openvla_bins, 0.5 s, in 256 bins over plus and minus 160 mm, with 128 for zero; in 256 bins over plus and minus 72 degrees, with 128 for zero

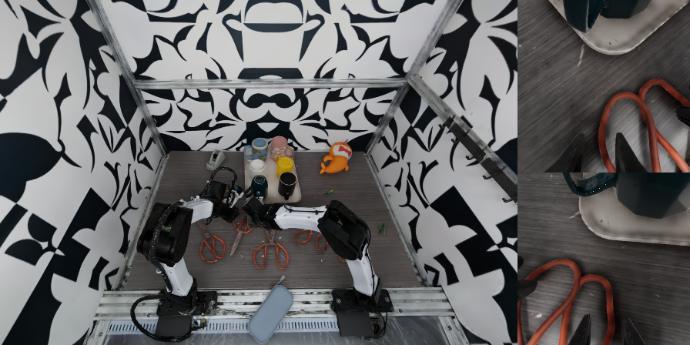R -17 201 964, -24 17 96, 97 -6 25, 28. L -107 181 979, 39 28 88, 78 41 -48, 29. Camera 901, 1 -63 -78

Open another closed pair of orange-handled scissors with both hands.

128 129 128 128 128 128 79 128 128 128 128 128 128 80
